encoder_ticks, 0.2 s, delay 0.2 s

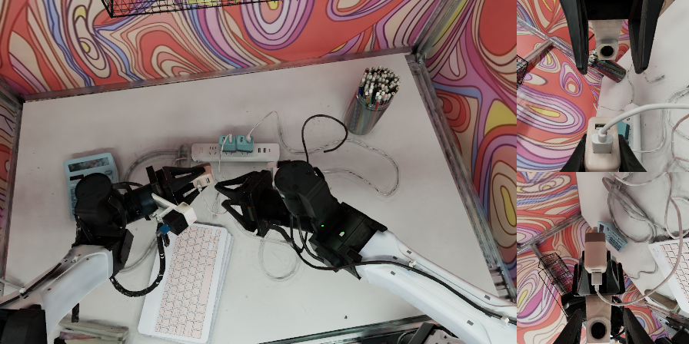R joints 38 90 58 3 -21 107, 328 28 213, 43 79 -43, -59 -11 -80, 39. L joints -13 105 46 49 60 65, 382 74 176, 31 -95 -9, -57 -11 -82, 26. Camera 149 -10 792, 35 -5 -94, -15 -99 0
2484,3071,2713,2085,1807,3262,39,1900,3244,2569,2603,2734,2782,26

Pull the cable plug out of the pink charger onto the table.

2500,3149,2774,2109,1823,3265,38,1900,3245,2569,2603,2735,2782,0
